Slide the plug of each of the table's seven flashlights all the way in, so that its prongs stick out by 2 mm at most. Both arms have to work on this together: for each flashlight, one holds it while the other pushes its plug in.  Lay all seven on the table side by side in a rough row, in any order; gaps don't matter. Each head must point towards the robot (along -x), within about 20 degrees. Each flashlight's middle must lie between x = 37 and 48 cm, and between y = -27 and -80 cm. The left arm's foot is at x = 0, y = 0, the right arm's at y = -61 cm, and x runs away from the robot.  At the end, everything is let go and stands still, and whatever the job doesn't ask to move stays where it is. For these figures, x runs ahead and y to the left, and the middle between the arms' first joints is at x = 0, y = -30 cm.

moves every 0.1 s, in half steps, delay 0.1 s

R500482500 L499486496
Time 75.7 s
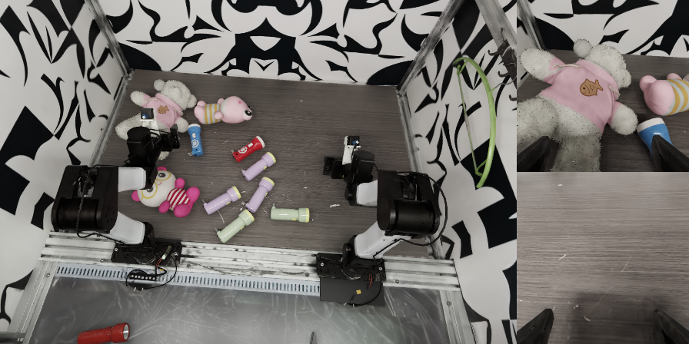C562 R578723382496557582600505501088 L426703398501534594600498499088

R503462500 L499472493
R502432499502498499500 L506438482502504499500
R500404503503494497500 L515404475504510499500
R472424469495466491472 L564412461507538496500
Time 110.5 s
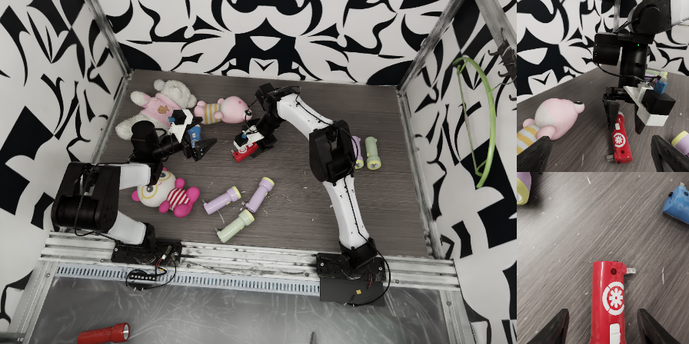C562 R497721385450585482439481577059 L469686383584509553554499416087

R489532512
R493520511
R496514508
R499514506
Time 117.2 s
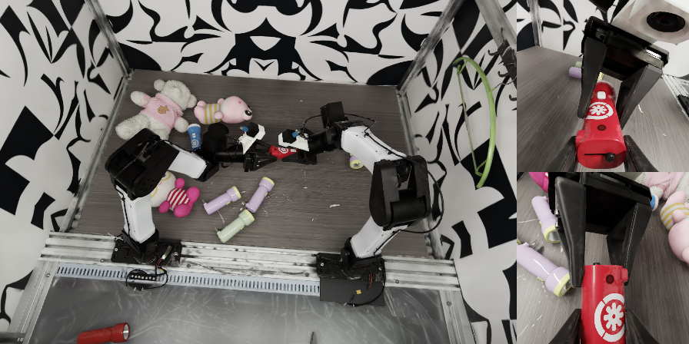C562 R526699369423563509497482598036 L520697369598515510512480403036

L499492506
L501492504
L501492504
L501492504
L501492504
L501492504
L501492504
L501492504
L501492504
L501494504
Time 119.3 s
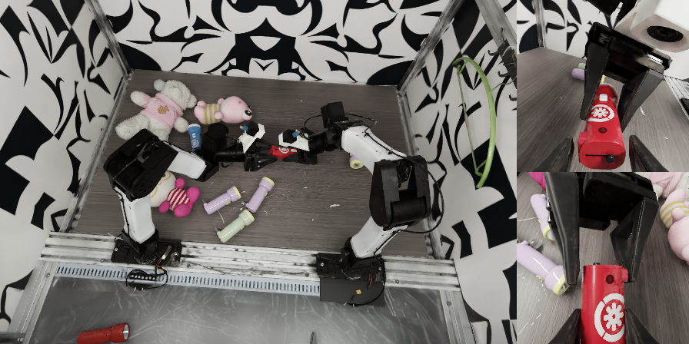C562 R527700370424565510497481598036 L520693371598511515517482403074

R495494497499498506490 L452520479497508505513
R513496507495516504490 L412532481493504511507
R534500516493536501490 L387534481494502512500
R572504537489570493490 L364524497502490512500
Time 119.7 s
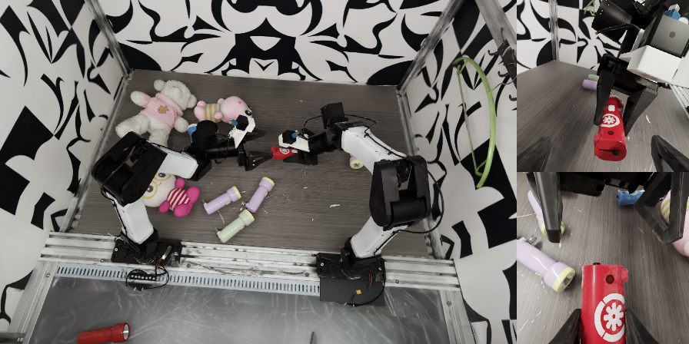C562 R528702369426566511502485599036 L509688373597508522523485404087

R603498560490600488490 L352524512506478513500
R623494578490618482490 L346526523507470515500
R630498587490628482490 L343526529507466515500
R636502588488634482490 L370534524503472516500
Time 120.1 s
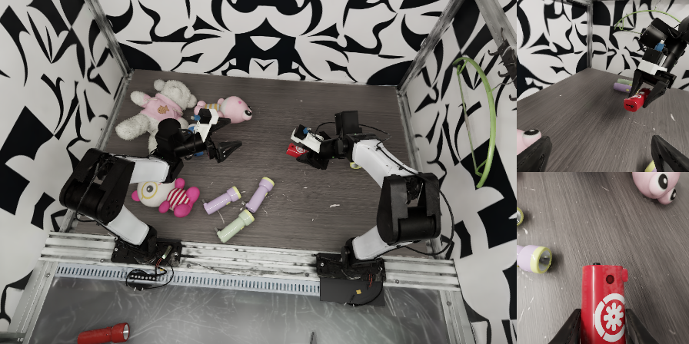C562 R545704376446575538547490588036 L483681381589503545545497411087

R642506586488638482490 L396544515499478514500
R648504583489640480490 L448556496490494513500
R652502585492640478490 L479564484485506510500
R640516580495626478490 L501562479482512510500
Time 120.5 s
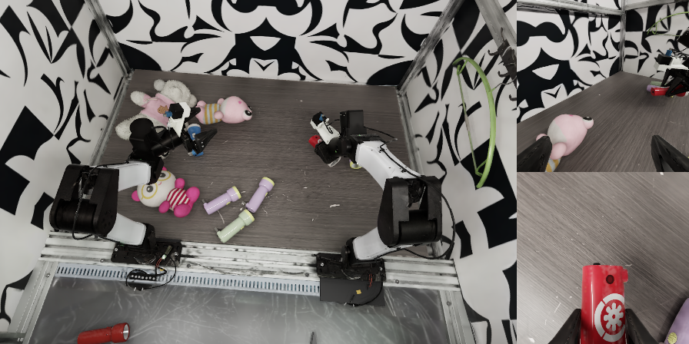C562 R564708385486585551589488544036 L468678386581501559559504419087

R626534565496612480490 L505562478482512510500
R590554540500578487490 L507562477482512510500
R560562529505552491490 L507562477481512508500
R534552526511530494490 L507562477481512508500
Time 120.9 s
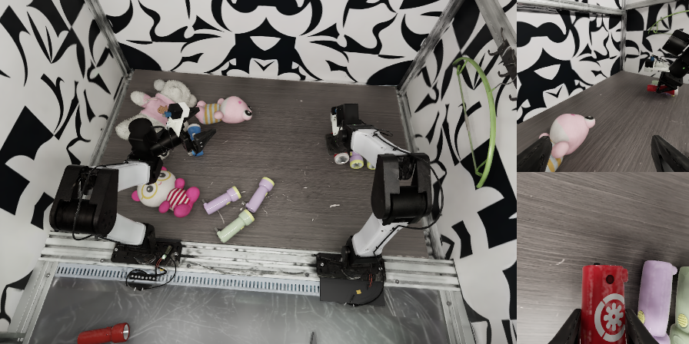C562 R578718390515589544598481506036 L468678386581501559559504419087

R519548526513518497490 L507564477481512508500
R513530528514512499490 L505558481482512507500
R510512528514508499490 L506544488485508504500
R510502525513508497490 L503530495490506503500
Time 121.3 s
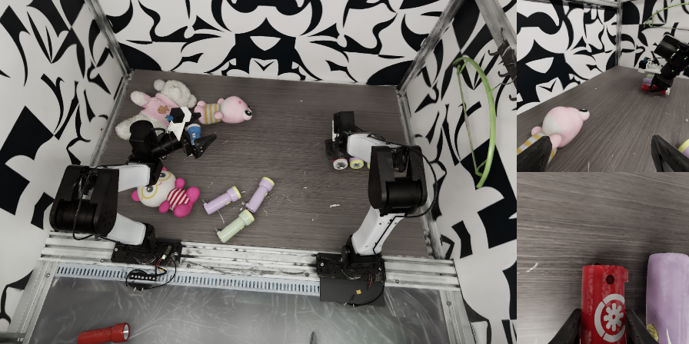C562 R579725391518588545598480501036 L469684384583507555555501417087

R509500521509506498490 L502518496493502501500
R510500518509506498490 L502506499
R508500516507506499490
R510500515507506499490
